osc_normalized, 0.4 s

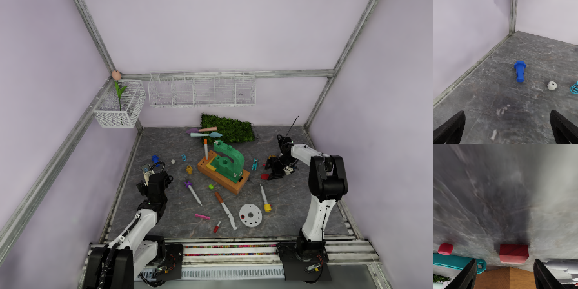R 372 -231 29, 2 39 -92, -100 -4 -3, 60. L 307 363 129, 79 44 -42, 49 -87 1, 91. Camera -113 59 888, 63 -1 -78, -2 -100 0

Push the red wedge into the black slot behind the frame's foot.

[-0.018, 0.004, -0.026, 0.001, 0.026, 0.002, -0.32, 0.000, 0.000, 0.000, 0.000, 0.000, 0.000, -1.00]
